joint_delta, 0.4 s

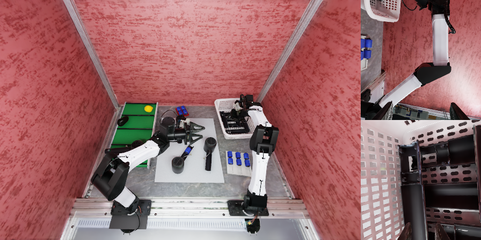R joints -8 141 128 -56 -23 2, 564 -313 75, 38 34 -86, -1 -93 -37, 22. L joints -35 90 57 26 45 -95, 298 -53 275, 16 -98 -9, 18 -6 98, 57. Camera -119 57 893, 63 0 -78, 0 -100 1

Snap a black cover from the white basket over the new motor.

R500494498540487491499 L565601544869752449499
